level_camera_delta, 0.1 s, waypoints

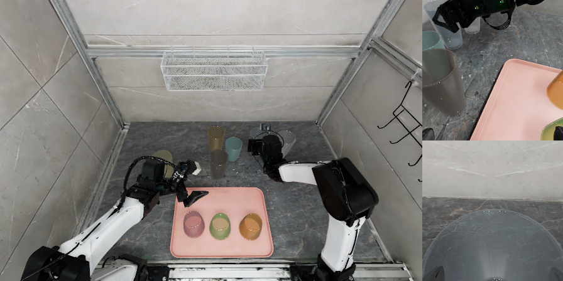R 227 678 576, -2 34 94, 100 -2 3, 81. L -40 621 323, 85 41 34, 37 1 -93, 92. Camera 800, 0 77 64, 100 0 0

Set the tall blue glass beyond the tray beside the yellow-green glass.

R480470460504476502458 L500488476499519497501
